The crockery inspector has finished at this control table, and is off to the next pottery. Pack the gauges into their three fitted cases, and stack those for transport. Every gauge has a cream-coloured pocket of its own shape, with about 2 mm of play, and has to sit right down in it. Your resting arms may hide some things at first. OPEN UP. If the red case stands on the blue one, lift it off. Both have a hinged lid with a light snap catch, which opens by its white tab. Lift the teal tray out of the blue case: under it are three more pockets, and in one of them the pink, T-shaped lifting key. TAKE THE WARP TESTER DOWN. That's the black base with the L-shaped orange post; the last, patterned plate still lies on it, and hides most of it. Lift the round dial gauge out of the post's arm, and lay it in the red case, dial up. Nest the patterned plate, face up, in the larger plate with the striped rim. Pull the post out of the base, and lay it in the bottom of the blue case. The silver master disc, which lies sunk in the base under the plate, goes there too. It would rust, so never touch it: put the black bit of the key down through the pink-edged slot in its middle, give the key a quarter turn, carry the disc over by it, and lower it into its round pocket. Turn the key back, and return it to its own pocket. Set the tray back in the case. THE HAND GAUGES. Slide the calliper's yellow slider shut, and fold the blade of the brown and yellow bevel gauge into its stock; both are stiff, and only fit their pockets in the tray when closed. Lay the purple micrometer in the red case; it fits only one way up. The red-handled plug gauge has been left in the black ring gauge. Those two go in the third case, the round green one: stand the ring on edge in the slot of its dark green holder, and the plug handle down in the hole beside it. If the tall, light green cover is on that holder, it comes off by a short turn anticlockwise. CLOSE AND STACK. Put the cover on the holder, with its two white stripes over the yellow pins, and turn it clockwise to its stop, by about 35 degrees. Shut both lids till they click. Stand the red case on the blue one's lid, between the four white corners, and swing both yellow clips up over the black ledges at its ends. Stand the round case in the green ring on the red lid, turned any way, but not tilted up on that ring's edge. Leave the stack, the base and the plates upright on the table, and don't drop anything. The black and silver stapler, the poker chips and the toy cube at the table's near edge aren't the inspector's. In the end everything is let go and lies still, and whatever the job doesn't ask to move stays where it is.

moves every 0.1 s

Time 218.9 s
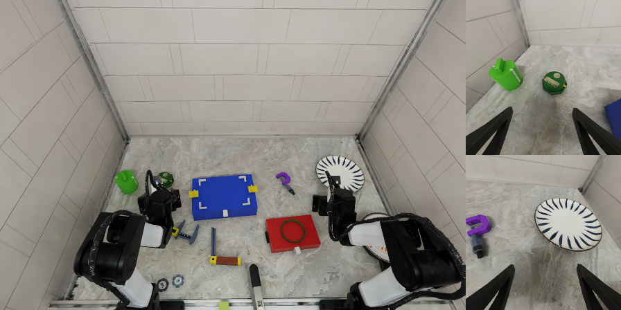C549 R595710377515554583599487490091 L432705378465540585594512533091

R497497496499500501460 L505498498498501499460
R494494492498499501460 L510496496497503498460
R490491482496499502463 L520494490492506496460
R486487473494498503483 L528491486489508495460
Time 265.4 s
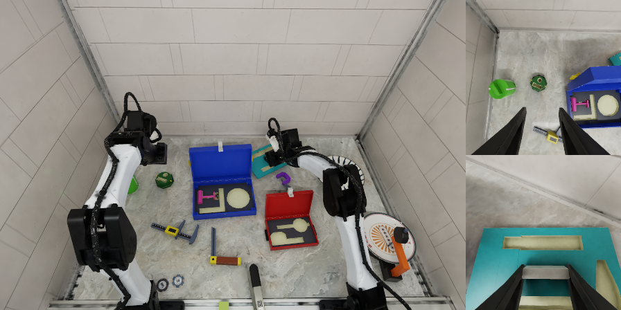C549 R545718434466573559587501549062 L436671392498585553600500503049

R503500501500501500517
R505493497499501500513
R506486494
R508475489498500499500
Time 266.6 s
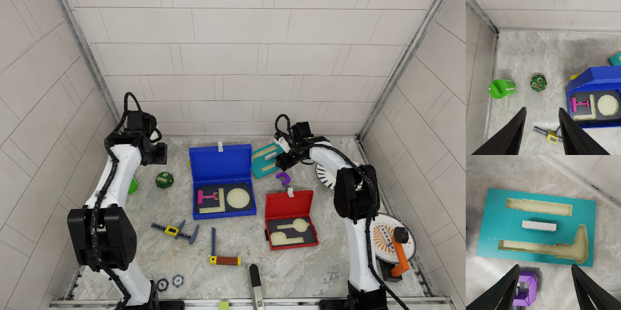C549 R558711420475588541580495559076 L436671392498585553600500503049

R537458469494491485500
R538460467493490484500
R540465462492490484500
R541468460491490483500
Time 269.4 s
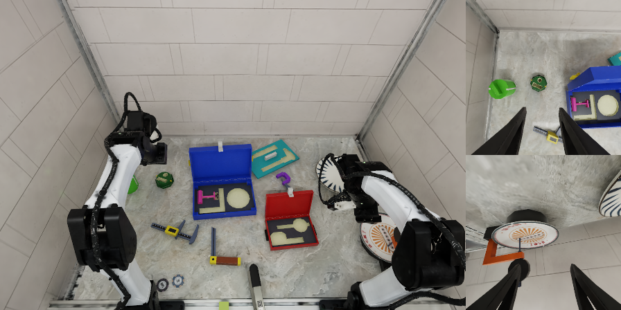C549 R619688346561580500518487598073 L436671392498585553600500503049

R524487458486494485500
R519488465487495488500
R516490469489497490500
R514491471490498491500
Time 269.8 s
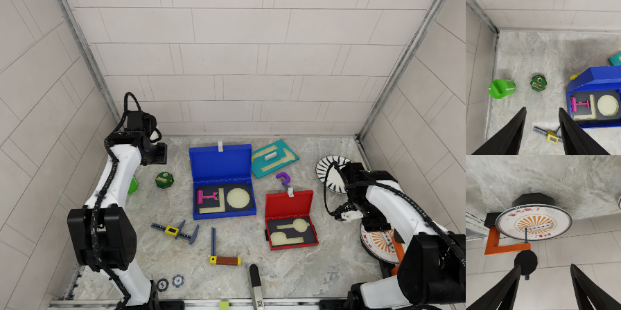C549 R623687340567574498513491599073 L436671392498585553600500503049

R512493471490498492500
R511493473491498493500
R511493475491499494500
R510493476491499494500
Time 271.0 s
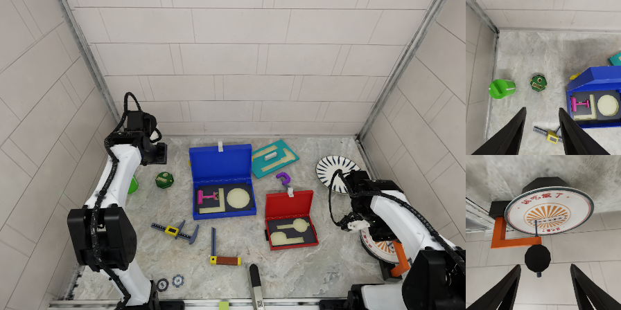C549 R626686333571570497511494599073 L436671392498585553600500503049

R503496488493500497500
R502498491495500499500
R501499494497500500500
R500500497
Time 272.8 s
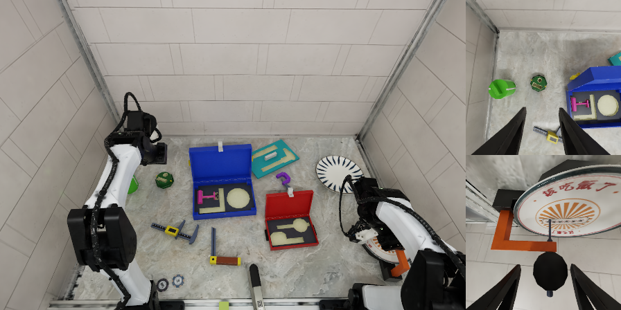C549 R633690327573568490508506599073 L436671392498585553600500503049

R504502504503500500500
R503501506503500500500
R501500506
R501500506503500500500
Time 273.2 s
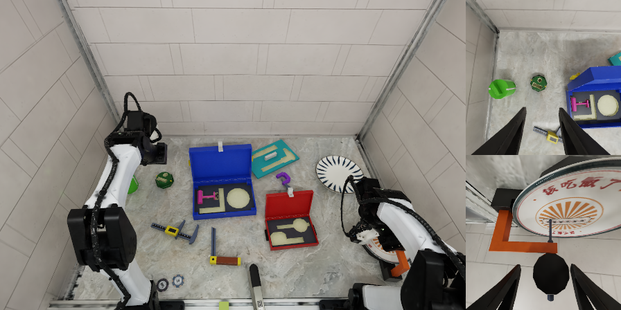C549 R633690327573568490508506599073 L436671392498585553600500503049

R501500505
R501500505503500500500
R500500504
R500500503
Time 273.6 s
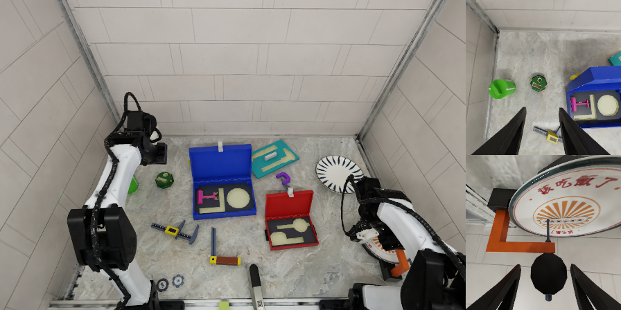C549 R634690328573568491508504600073 L436671392498585553600500503049

hold
hold
hold
hold
hold
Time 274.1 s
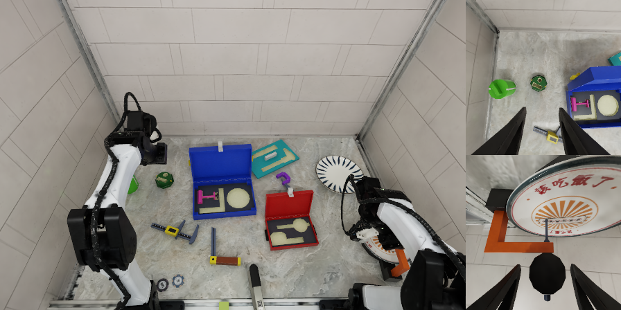C549 R634690328573568491508504600073 L436671392498585553600500503049

R499500500500500500471
R499500500500500500471
R500500500500500500485
R500500499500500500494
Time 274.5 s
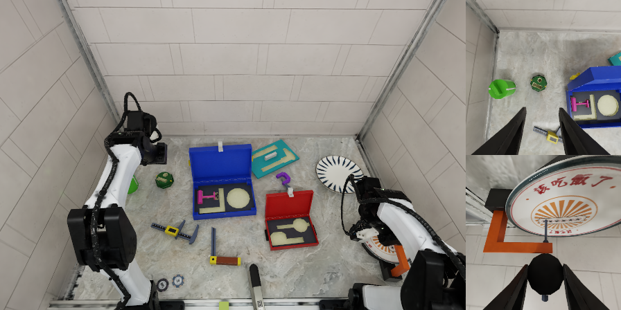C549 R634690328573568492508503600050 L436671392498585553600500503049

R500500499500500500494
R499500499500500500494
R500501499499500500504
hold
R500493497498500500500
R499486494497500500500
R499478495497500500500
R500472496
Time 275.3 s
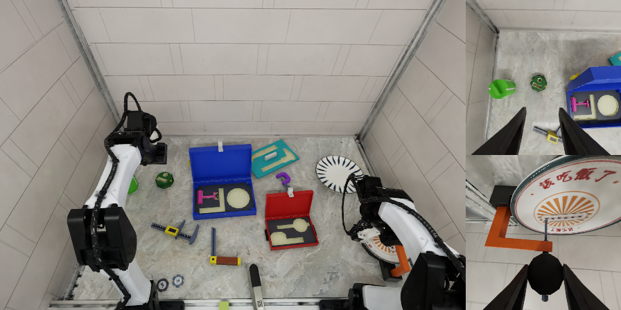C549 R633687328573568491508505600050 L436671392498585553600500503049

R500470497
R500471497
R500471498
R500471498
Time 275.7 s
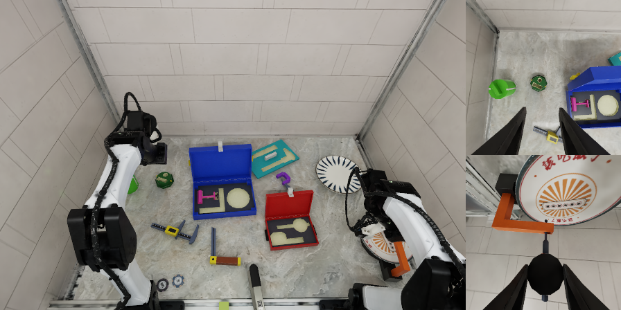C549 R633680328573568490508505600050 L436671392498585553600500503049

R500471498
R500472498
R500472498
R500472498
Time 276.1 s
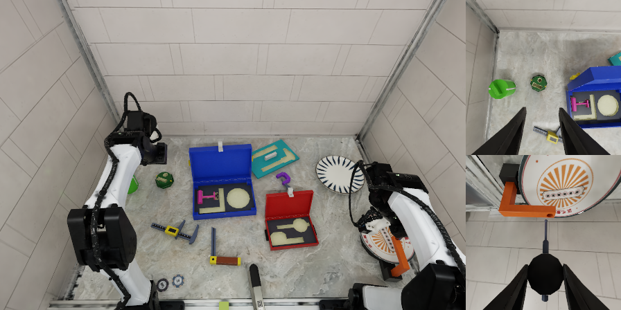C549 R633672327573568491508505600050 L436671392498585553600500503049

R491483505501502508500
R482495512504504516500
R475508521507505523500
R470517526508506526500
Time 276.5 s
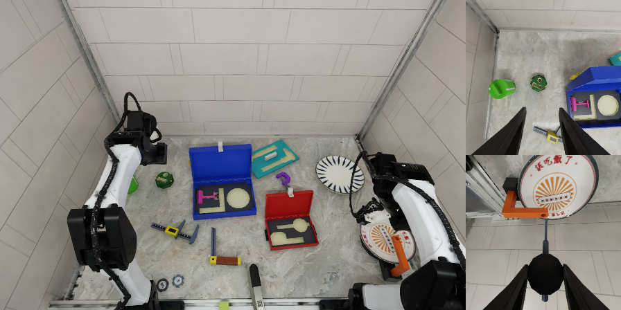C549 R630670331563577492510502599050 L436671392498585553600500503049

R468521530509506528500
R468523533510507529500
R467525535512507530500
R467525537513507531500
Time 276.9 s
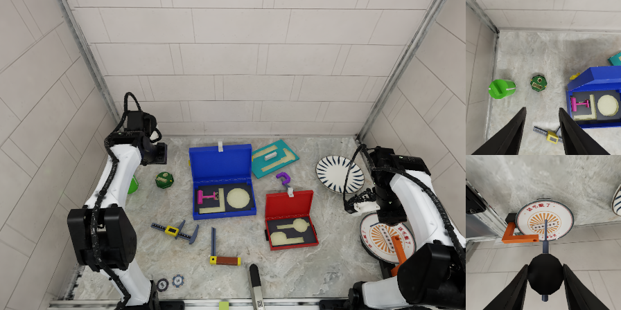C549 R622677338541591494516499599050 L436671392498585553600500503049

R467525539514506531500
R467524541514506531500
R467524541514506531500
R466526541513506531500
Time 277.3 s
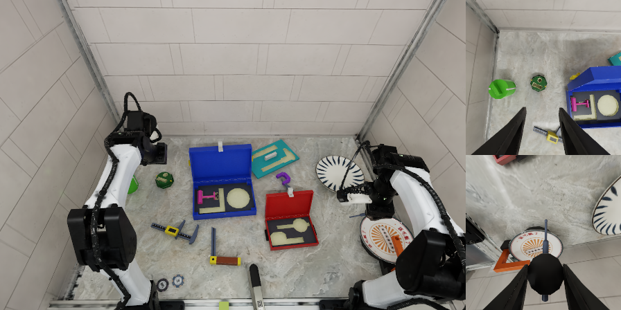C549 R614685347516599502523494597050 L436671392498585553600500503049

R466527539513506532500
R466528538512506532500
R466526538512506532500
R466524540513506531500
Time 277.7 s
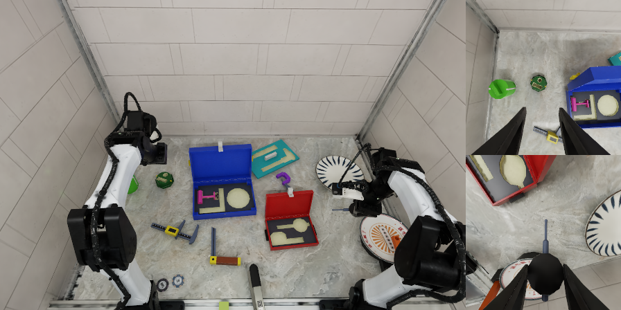C549 R607694354490599510531494595050 L436671392498585553600500503049

R467522540513506531500
R468521539514506532500
R468520539514506532500
R468519539514505532500
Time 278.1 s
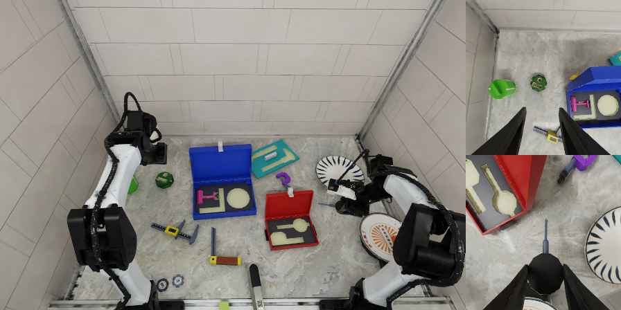C549 R600703361467592519538495592050 L436671392498585553600500503049

R468517540514505532500
R469515541515505533500
R472514537514505530500
R475512533513504527500
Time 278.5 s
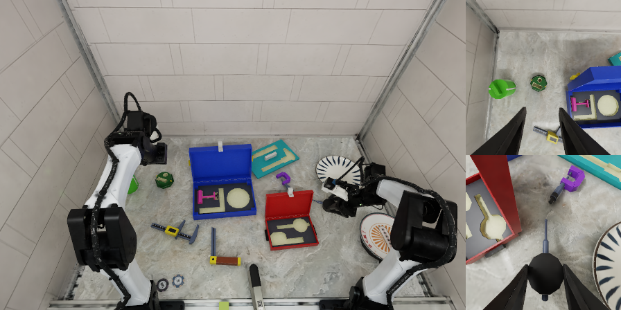C549 R593712368447581527544498590050 L436671392498585553600500503049

R480504527511503521500
R486502518507501515500
R490501510504500511500
R492502505502500508500
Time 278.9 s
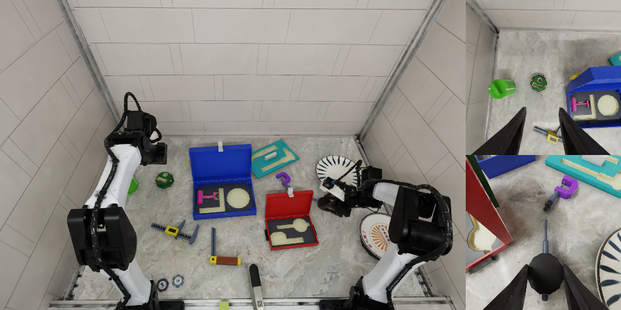C549 R591715372442575532546498589050 L436671392498585553600500503049

R492505503501500508500
R493505503501500507500
R493504504501500507500
R493503505502500507500
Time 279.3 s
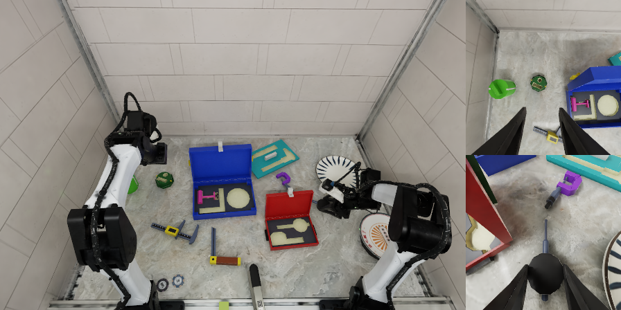C549 R590717371442575531546499589050 L436671392498585553600500503049

R493504505502500507500
R493506504501500507500
R493507503501499507500
R493504504501500507500
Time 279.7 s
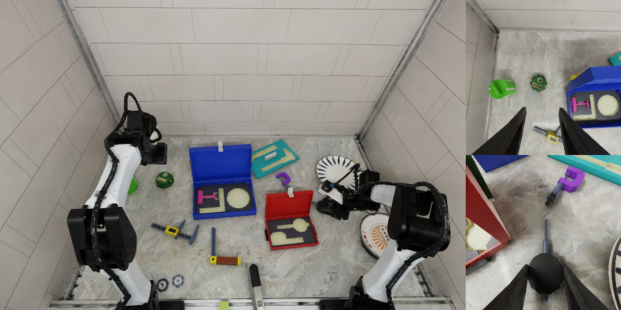C549 R590719371441575531546500589050 L436671392498585553600500503049

R493501504502500507500
R494500504501500507500
R494500503501500506500
R494500503501500506500
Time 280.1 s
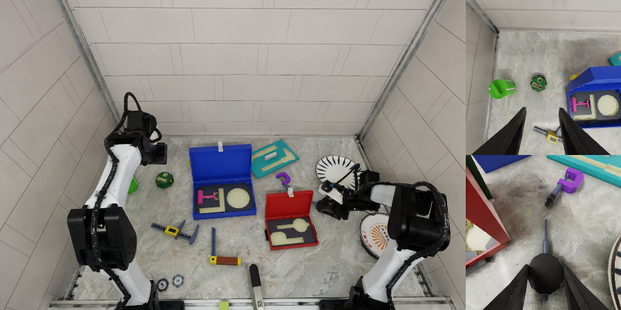C549 R590720371441574531546499589050 L436671392498585553600500503049

R494500503501500506500
R494500503501500506500
R496500502500500504500
R497500500
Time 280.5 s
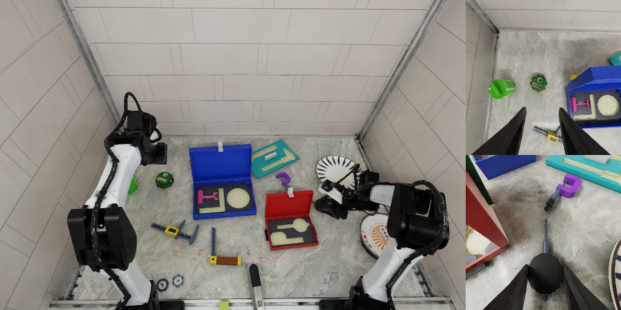C549 R589719372438571532546500589050 L436671392498585553600500503049

hold
hold
hold
R500501499499500500517
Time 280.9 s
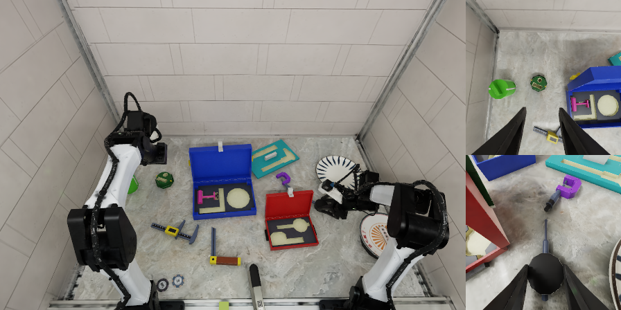C549 R589719372437571532546501589052 L436671392498585553600500503049

R500501499499500500517
R500500500500500500512
R501498501
R501498501
R500497501
R502490497500499500500
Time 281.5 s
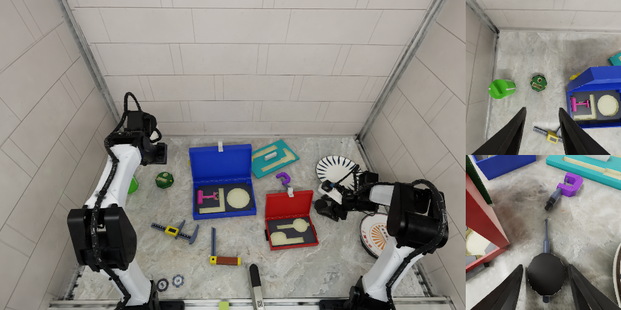C549 R589720372437571531546502589066 L436671392498585553600500503049

R504483493499499500500
R507471490498499501500
R510459491
R510462503505502499500
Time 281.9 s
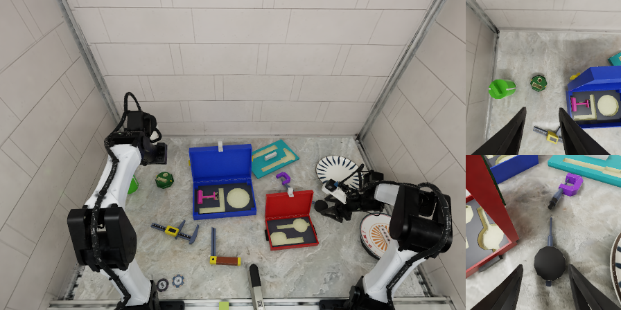C549 R591715369437572529547506588066 L436671392498585553600500503049

R507473511507505498500
R504485512506511499500
R504492511505517499500
R504494509505522499500
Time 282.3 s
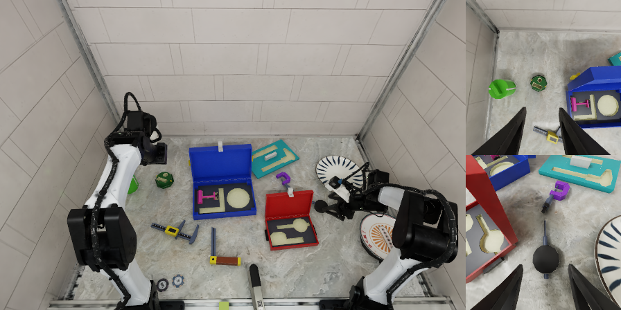C549 R592712369440571537557505582066 L436671392498585553600500503049

R506492511505526498500
R509493512506529497500
R511494512506531496500
R510494511505525496506
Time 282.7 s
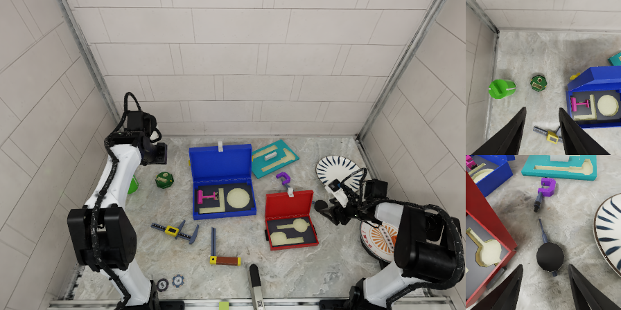C549 R591714366450571550575507566067 L436671392498585553600500503049

R510493512505518495506
R509492512506513495500
R507494508505510495500
R505495505505509495500
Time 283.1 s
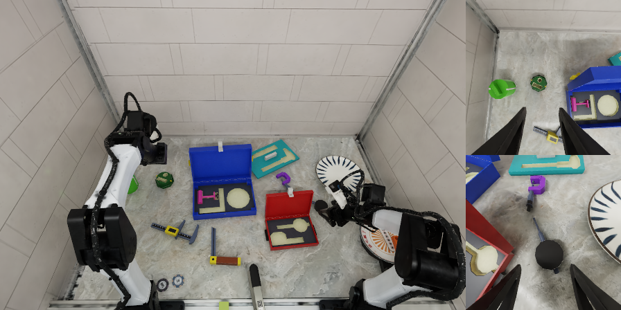C549 R591715366457572554582507557071 L436671392498585553600500503049

R504494505505508495500
R505492507506506495500
R506491510506504495500
R507490511506503495500
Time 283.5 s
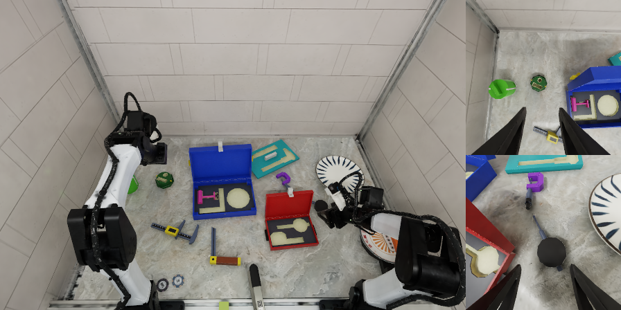C549 R591716365459573555584507553071 L436671392498585553600500503049

R507490511506503495500
R506490511506502495500
R506490511506502495500
R505491510506501496500
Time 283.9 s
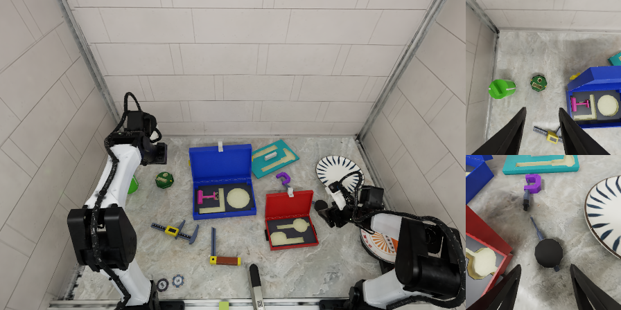C549 R591715366461572557585504552071 L436671392498585553600500503049

R504493507505501497500
R503496505503501499500
R501498502
hold
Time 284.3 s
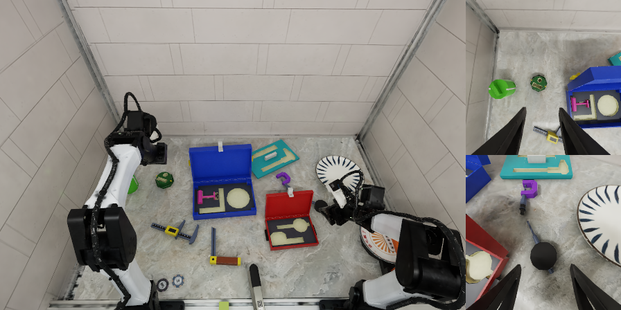C549 R592713368463571560586500551071 L436671392498585553600500503049

hold
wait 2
R499503505501502500500
R498506511502504500500
R498507510501504500500
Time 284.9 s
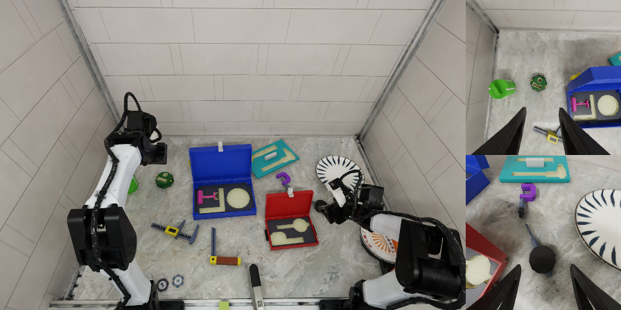C549 R592713370464569563587499550071 L436671392498585553600500503049

R498512508500504500500
R498514506499504500500
R497515505498504500500
R497514504498503500500
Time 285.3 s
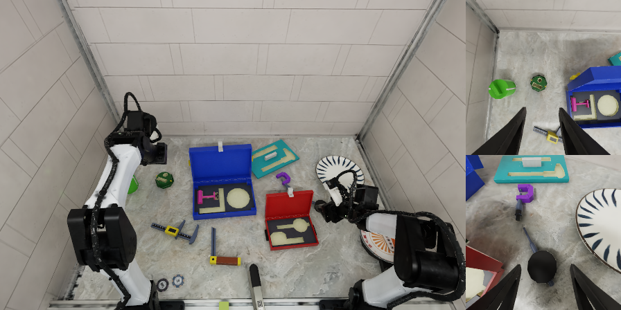C549 R590715372466569564588499548072 L436671392498585553600500503049

R497514503498502500500
R497514501497501500500
R496515500497501500500
R497514499497501500500
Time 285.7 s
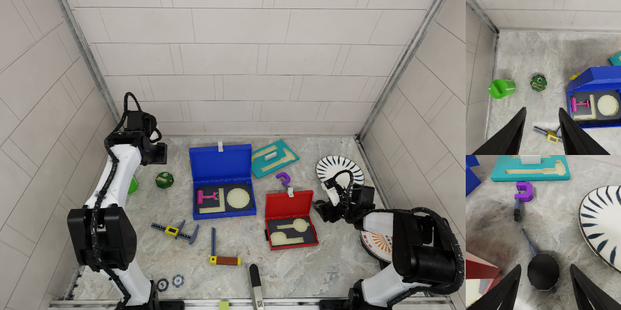C549 R589717372467570564588499547071 L436671392498585553600500503049

R498512499
R499510499
R500509499
R500509498
